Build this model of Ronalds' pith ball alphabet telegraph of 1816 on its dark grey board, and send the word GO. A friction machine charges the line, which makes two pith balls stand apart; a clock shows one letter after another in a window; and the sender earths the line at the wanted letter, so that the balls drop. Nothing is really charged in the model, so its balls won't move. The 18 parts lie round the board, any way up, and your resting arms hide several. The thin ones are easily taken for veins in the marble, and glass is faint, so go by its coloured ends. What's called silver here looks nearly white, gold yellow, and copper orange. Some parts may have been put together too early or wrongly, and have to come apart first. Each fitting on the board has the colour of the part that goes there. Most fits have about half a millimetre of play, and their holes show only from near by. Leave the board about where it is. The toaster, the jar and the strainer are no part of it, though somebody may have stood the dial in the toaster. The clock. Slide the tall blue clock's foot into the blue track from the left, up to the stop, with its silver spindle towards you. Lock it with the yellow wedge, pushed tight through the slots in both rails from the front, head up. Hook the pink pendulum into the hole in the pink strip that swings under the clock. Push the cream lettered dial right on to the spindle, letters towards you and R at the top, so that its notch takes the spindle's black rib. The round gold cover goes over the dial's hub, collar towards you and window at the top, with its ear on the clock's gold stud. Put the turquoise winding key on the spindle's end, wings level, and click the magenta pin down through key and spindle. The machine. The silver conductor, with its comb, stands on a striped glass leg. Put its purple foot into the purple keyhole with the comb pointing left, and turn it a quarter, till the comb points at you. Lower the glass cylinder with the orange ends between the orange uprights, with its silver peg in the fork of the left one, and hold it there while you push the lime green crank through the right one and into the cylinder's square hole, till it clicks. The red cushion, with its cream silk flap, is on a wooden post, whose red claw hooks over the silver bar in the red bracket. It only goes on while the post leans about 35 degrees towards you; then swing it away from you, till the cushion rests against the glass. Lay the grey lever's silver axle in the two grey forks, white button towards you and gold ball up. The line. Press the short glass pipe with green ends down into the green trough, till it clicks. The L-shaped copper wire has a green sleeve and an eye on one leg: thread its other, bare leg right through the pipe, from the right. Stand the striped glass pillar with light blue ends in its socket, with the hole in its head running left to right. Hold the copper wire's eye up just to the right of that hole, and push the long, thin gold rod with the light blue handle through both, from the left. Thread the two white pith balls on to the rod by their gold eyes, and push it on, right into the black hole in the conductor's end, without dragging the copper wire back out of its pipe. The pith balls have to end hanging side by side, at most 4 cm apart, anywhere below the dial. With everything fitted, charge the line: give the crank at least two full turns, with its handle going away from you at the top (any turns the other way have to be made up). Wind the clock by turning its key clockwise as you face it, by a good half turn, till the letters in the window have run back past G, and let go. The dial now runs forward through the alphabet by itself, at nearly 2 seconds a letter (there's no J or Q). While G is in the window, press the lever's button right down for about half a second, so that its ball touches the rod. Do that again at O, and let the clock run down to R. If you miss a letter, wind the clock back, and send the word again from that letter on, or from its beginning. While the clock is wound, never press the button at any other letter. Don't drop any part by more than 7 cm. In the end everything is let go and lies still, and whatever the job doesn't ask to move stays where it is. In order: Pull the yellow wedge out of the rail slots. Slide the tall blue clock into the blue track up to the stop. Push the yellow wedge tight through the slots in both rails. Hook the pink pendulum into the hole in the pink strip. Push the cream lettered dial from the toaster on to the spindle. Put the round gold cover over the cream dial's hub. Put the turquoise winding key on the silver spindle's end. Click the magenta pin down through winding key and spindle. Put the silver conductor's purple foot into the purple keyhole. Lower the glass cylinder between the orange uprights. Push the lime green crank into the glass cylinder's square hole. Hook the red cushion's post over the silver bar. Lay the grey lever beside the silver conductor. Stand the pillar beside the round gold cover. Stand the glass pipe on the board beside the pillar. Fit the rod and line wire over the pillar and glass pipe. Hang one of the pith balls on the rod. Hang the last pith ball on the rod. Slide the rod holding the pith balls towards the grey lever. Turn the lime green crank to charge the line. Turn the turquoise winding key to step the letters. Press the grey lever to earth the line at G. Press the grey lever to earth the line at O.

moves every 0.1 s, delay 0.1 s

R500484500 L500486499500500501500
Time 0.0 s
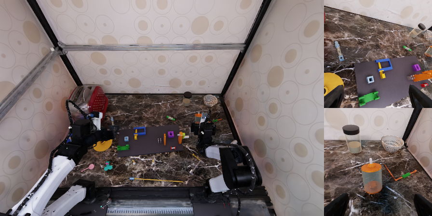C551 R565693377521538590598489482095 L431669352534555576592465484095

R500468499 L500473498499500502500
R499442498 L496460494497496511500
R498423496 L492453491495492519500
R498429485497499500500 L483460479492488527500
R497447474491499500500 L471472470488484531500
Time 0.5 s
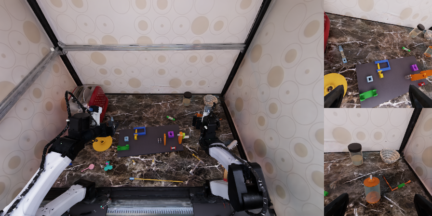C551 R564673378520532593598491482095 L433656351528559576595473486095

R499475465477497502500 L462484462489485527500
R499490462467495504500 L458487460491487521500
R498500459460493507500 L465494469493490514500
R497509454457492508500 L477496481496493508500
R494518443455491509500 L487498491498496505500
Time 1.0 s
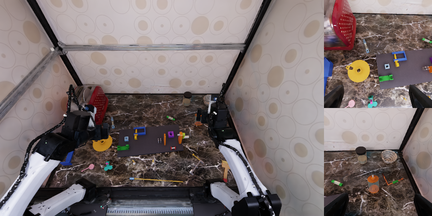C551 R564652369514549586599491489095 L425649340504570572600497497095

R490522434453490510500 L492498496499497503500
R489520428461492509500 L495496498
R490516427470493507500 L496495499
R492515444480495505500 L497494500
R495508463488497503500 L498495501
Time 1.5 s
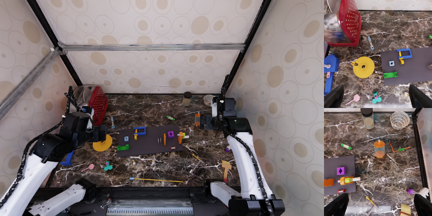C551 R562655350502581559600498499095 L422649338500571570600500500095

R497503481494498502500 L499497501
R499501490496499501500
R499499493
R500498495
R500497496
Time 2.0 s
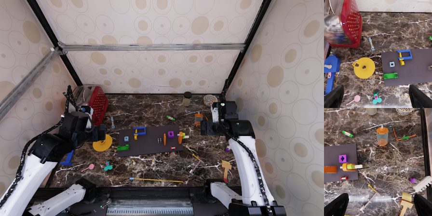C551 R561657344500585552600500501095 L422648338499571571600500501095

R500497498
R500498499
hold
hold
hold
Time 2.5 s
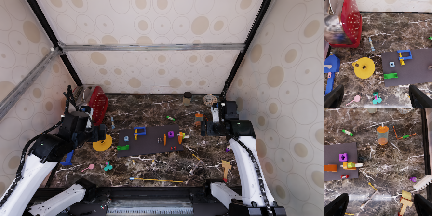C551 R561657343499586552600500501095 L422648338499571571600500501095

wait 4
L508510504495499498485
L515519508489498497485
L522529513484497496479
L527535515482497496486
L528535513483497496492
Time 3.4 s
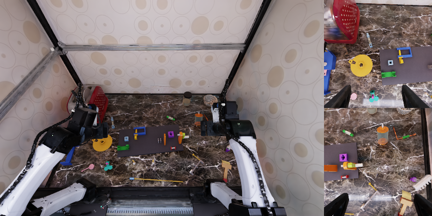C551 R561656343499586552600500501095 L426654342498578563600500503071

L521524507488498496500
L521521507489497496488
L523522509488497496488
L528530512484498497494
L521526507486498497500
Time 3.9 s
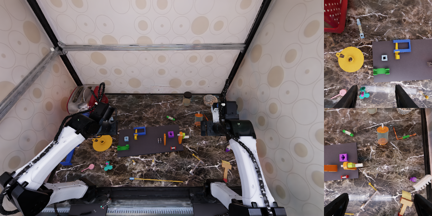C551 R561656343499586552600500501095 L435665348498588547600499506056

L520526506486498497489
L522524507486498497489
L527530510484498497494
L520527504486499498500
L518529502486499498493
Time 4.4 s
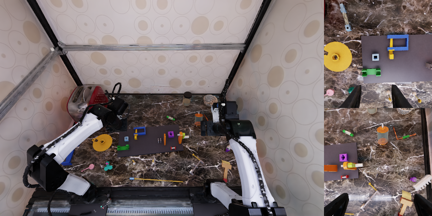C551 R561656343499586552600500501095 L444676355499595531600499508045

L519528504486499498493
L524533508485498498500
L518529503486499499500
L515531500487499499500
L513528500489499498500
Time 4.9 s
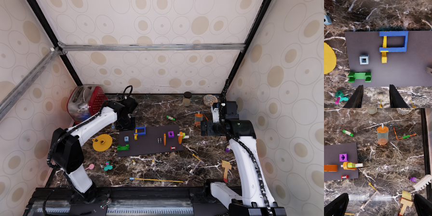C551 R561656343499586552600500501095 L452688359500599517600499509039

L514529502489498499500
L512530502489498499500
L509522500492499499500
L505518497493499499500
L503515496494499500500
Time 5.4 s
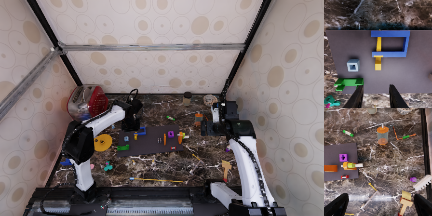C551 R561656343499585552600500501095 L456697362500600508599499510039

L501516496494499500500
L500516496494499500500
L500515495495499501500
L500514494495499501500
L499516494494499501500
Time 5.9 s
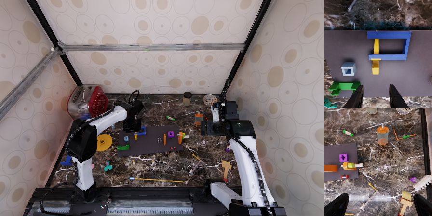C551 R561656343499585552600500501095 L457701363501600505599499511039

L498516494494499501500
L498513493494499501500
L498510493495499501500
L498507493495499501500
L498507493496499501500
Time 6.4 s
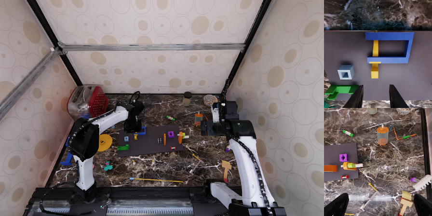C551 R561656343499585552600500501095 L458703363500600504599499511039

L498507492495499501500
L498506492496499501500
L497506493496499501500
L497504493496500501500
L497504494497500501500
L497503495
L498502497
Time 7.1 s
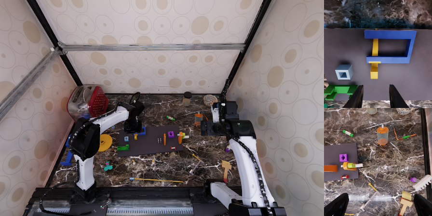C551 R561656343499585552600500501095 L458705362500600502599499511039

L498501497
L498501498
L498501499
hold
hold
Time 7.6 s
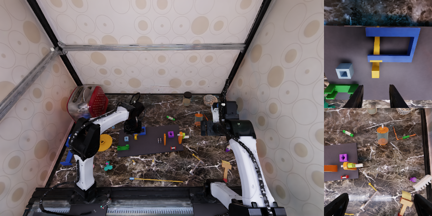C551 R561656343499585552600500501095 L457705361500600500599500511039

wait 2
L500507501
L499515500
L500520500501501501500
L501520504
L503516507503501500500
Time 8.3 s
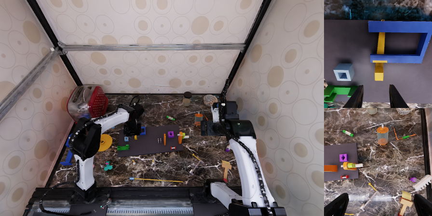C551 R561656343499585552600500501095 L456709359498600498599502511039

L504511507504501499500
L503509507504500499500
L503509506503500500500
L503509506503501500500
L502510506
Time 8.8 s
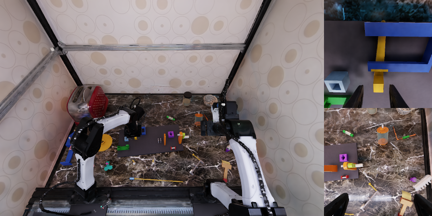C551 R561656343499585552600500501095 L456714360499600499599501511039

L502511505
L502508505
L502505505
L502502504
L501502504
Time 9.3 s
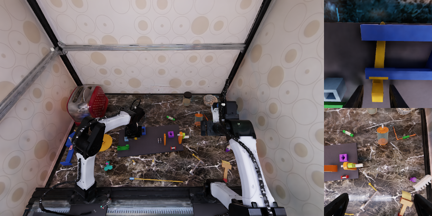C551 R561656343499585552600500501095 L457716360499600499599501511039

L501502503
L500501502
hold
hold
hold
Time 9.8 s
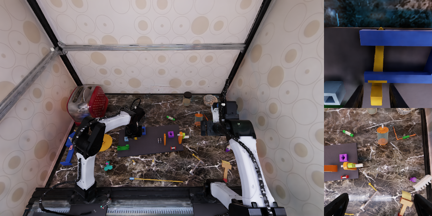C551 R561656343499585552600500501095 L457717361499600501599501511038

hold
L500500500500500500467
L500500499500500500467
L500500499500500500485
L500500499500500500493
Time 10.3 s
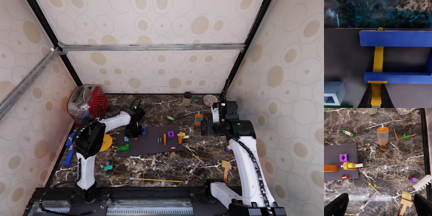C551 R561656343499585552600500501095 L457717361499600501599501511013

L500500499500500500493
L500500499500500500493
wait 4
L500500494
L500500488
L500500484
L502500479
L502500474497499501490
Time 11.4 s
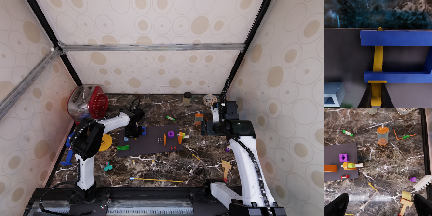C551 R561656343499585552600500501095 L457717361500600506599499511013

L502500469495499501490
L502500469493499501490
L502500465491500501490
L502500467491500500490
L501500471491499499490
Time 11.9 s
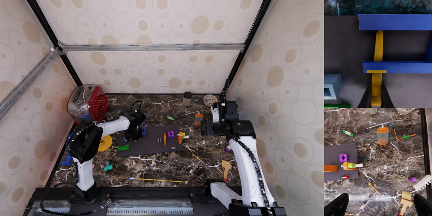C551 R561656343499585552600500501095 L457717358498600510599501511013

L501500475492499499490
L501500476492499499490
L501500475492499499490
L501500474492499499490
L501500474492499499490
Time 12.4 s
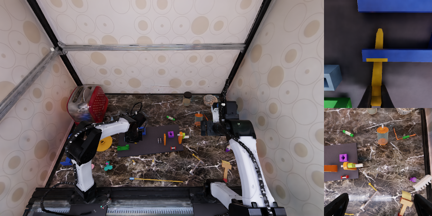C551 R561656343499585552600500501095 L458717354498600509599501511013

L501500477492499499490
L501500480492499499490
L500500482492499499490
L500500482492499499490
L500500482492499499490
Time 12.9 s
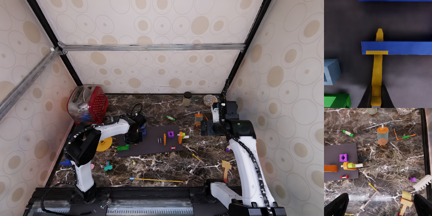C551 R561656343499585552600500501095 L458717353498600509599501511013

L500500482492499499490
L500500482492500499490
L499501484493500500490
L499501488494500500490
L499501488495500500490
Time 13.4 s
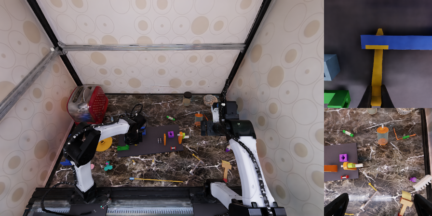C551 R561656343499585552600500501095 L458716351499600507599500512013

L499501489495500500514
L499501489495501500512
L499501491496501501510
L503497513505500500500
L504496523510499499500
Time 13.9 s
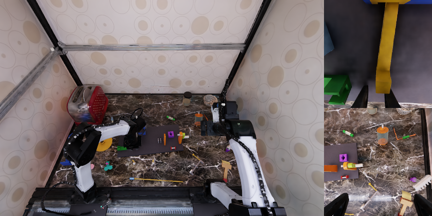C551 R561656343499585552600500501095 L457717342498600493599503511025

L505497525511499499500
L505488524510500499500
L505479520509500499500
L504473514507500499500
L501470507504500499500
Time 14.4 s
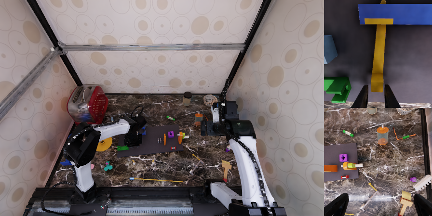C551 R561656343499585552600500501095 L458715346498600498599502511025

L499475503
L499482503
L498489502
L499493502
L500493503
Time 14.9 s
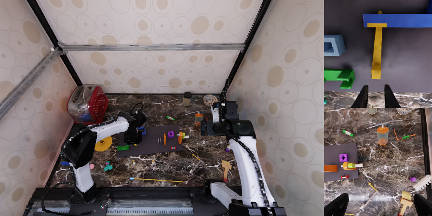C551 R561656343499585552600500501095 L459710346498600499599502511025

L500493504503500499500
L500493504503500499500
L500494504
L500497503
L500499502
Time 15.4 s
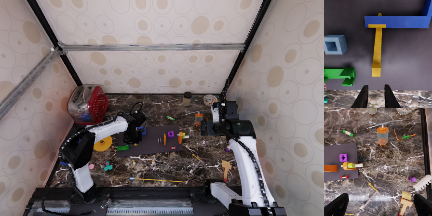C551 R561656343499585552600500501095 L459708347499600501599501511025

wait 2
L499505506
L497510511500499500500
L497510510
L499515509
L500520506
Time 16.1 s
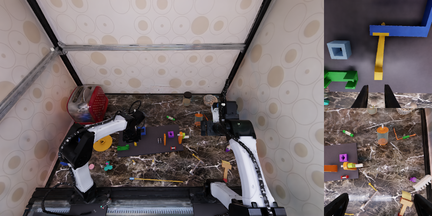C551 R561656343499585552600500501095 L457708349500600502599500513025

L501521505
L500521503
L500520501
L499521499
L498523497497501501500
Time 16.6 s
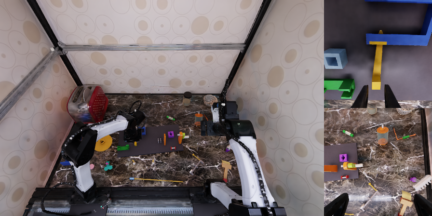C551 R561656343499585552600500501095 L458710352500600503599499513025

L497523495496501501500
L497521495496501502500
L497518494496501501500
L497517494496501501500
L497516493496501501500
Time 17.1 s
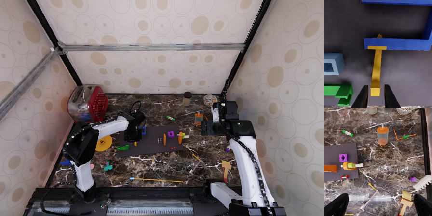C551 R561656343499585552600500501095 L458712352501600504599499513025

L497516493496501502500
L498513493496501501500
L500508496
L501503498
hold
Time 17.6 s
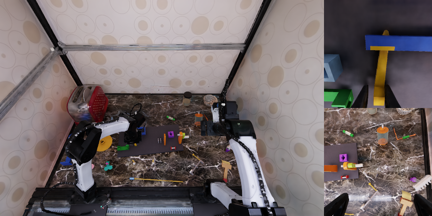C551 R561656343499585552600500501095 L457716351499600501599501512025

hold
L500500499500500500480
L500500499500500500480
L500500499500500500492
L499500499500500501493
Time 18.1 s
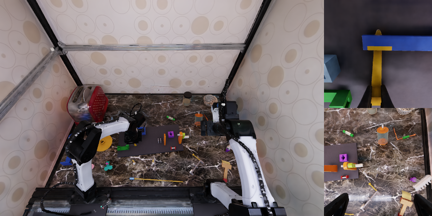C551 R561656343499585552600500501095 L458716351500600501599500512013

L499500499500500501493
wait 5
L500500496
L501499494
L501499492
L501499490
L501498488
L501498486
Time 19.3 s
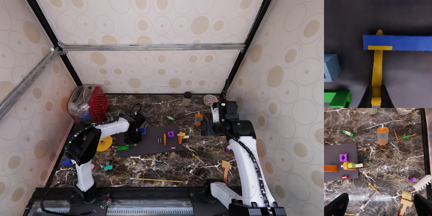C551 R561656343499585552600500501095 L458716351500600502599500513013

L501498486
L501498486497501500490
L501498486496501500490
L501498486496501500490
L501498486496501500490
L501498486496501500490
L501498487496501501490
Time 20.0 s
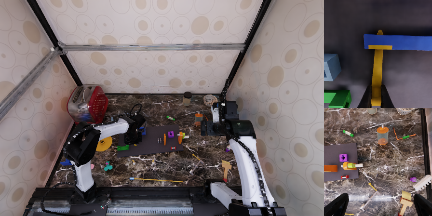C551 R561656343499585552600500501095 L458716351500600505599500513013

L501498487496501501490
L501498484496501500490
L501498481496501500490
L501499480495501500490
L501499477494501500490
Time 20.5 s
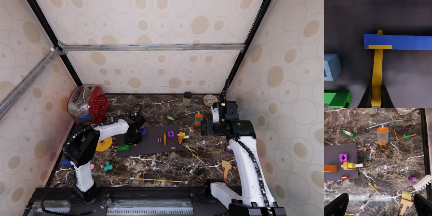C551 R561656343499585552600500501095 L458716351500600506599500513013

L502498475494501500490
L501498481495500500490
L500498487496499499490
L500498491496498499490
L499498492496498499490
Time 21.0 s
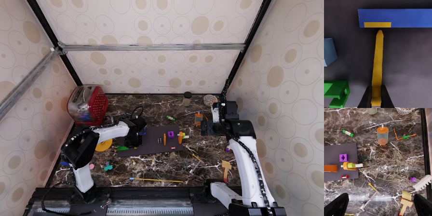C551 R561656343499585552600500501095 L458716346499600505599501511013

L500499492496498499490
L500498493496499499490
L499499493496499499490
L499499494497499500490
L499499495
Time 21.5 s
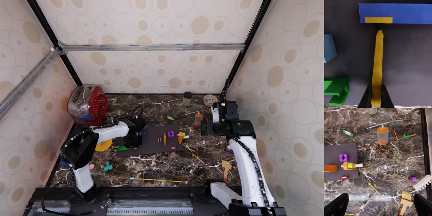C551 R561656343499585552600500501095 L458716345499600503599500512013

L499500497
hold
hold
hold
L500500500500500500514
L499501500499500500512
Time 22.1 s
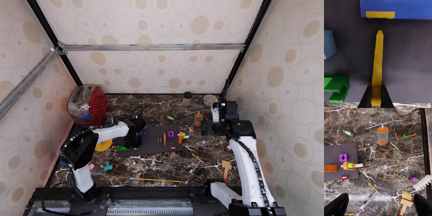C551 R561656343499585552600500501095 L458716344499600502599500512014

L500500501500500500510
L503500509504501499500
L505500511505501499500
L504500512505500499500
L504491511505500499500
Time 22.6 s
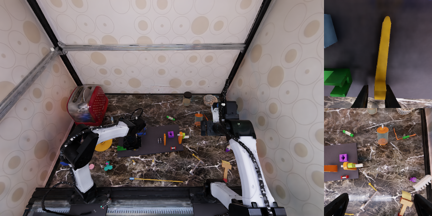C551 R561656343499585552600500501095 L457716341499600497599502512025

L503482509504501499500
L502473507503501500500
L502466507503500499500
L500471504503500500500
L499479502
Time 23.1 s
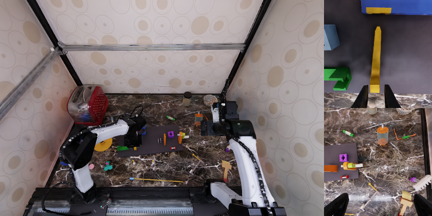C551 R561656343499585552600500501095 L459712343500600499599500512025

L498487500
L498490502
L499490503
L500490503
L501490504
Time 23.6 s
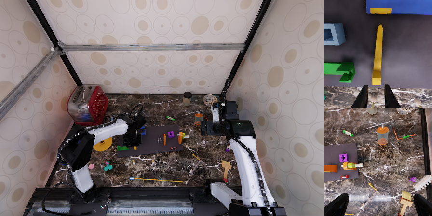C551 R561656343499585552600500501095 L458709343499600499599501512025

L501492504
L501496502
hold
hold
hold
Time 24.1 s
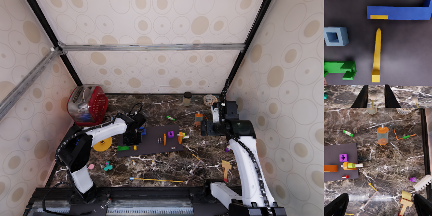C551 R561656343499585552600500501095 L458707344500600501599500512025

L494487496498501501507
L488472493496501502507
L479459496496503501513
L473454498496504500510
L455460500495505500515
L443467499493506501510
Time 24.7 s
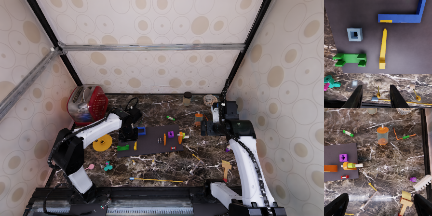C551 R561656343499585552600500501095 L453694345500600501599500512043

L432477499493507500514
L427482501493508499510
L426489502494509499513
L426494503494509498508
L427499505495510498512
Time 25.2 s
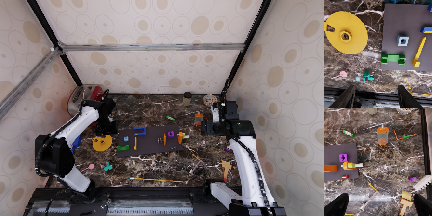C551 R561656343499585552600500501095 L424686348499600496599502514065

L426501506496510498508
L426507508496510499512
L425513509495509499508
L425520509494509499510
L425524509495508499506
